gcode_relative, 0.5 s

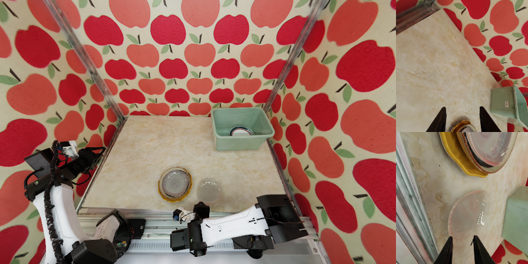R 74 -68 83, 66 -2 -75, 75 -9 66, 26. L 263 385 266, 86 -14 -49, 32 -60 73, 40. Camera -53 -54 793, 63 0 -77, 0 -100 0

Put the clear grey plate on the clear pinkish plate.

T1 G91 G1 X-4.5 Y-17.3 Z-8.4 A-0.9 B0.3 C-0.2 S26.3
T2 G91 G1 X0.0 Y0.0 Z0.0 A0.0 B0.0 C0.0 S40.3
